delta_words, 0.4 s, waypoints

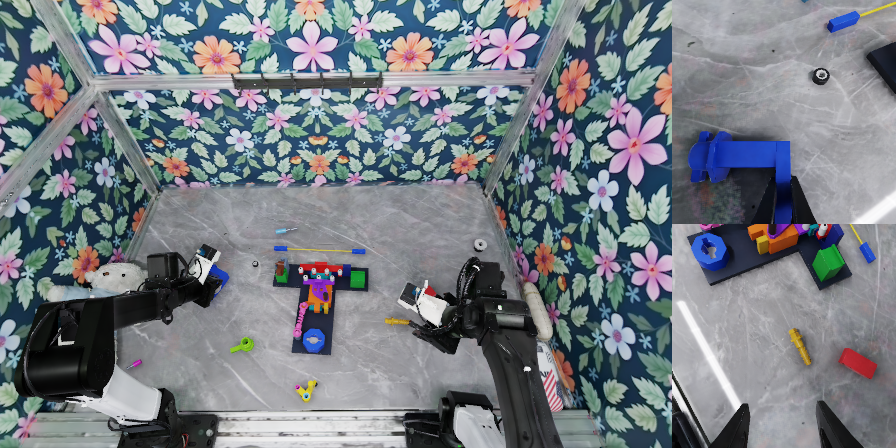R 176 729 301, -44 84 32, 49 -8 87, 47. L -339 847 473, 35 71 61, 87 -1 -49, 10. Camera 883, -1 78 62, 100 1 0

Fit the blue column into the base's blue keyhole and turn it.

R left 27 down 18 near 24 tipaway 3 ccw 23 tipright 2 close 1 L tipaway 0 close 10
